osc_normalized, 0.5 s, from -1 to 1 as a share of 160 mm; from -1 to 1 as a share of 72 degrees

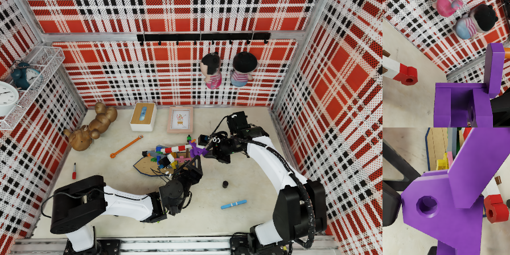R 300 -129 194, 18 67 -72, 98 -7 18, 16. L 265 -73 200, 93 -37 -4, -17 -53 83, 58. Camera -133 -64 879, 64 0 -77, -1 -100 -1

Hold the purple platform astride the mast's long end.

[0.006, -0.007, -0.003, -0.003, 0.002, 0.001, 1.00, 0.094, -0.042, -0.004, 0.001, -0.003, -0.001, -0.23]
